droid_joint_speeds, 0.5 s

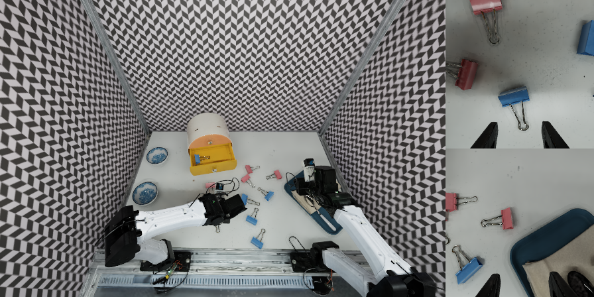R joints 6 55 39 -28 0 0, 295 -276 152, 70 7 -71, 10 -99 0, 46. L joints -66 80 56 -56 -23 -59, 169 94 110, 40 1 -92, -7 -100 -4, 40. Camera -103 64 880, 63 1 -78, 1 -100 -1

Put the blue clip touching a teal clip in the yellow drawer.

[0.00, 0.00, 0.00, 0.00, 0.00, 0.00, 0.51, -0.16, 0.08, -0.09, 0.06, 0.04, -0.47, 0.56]
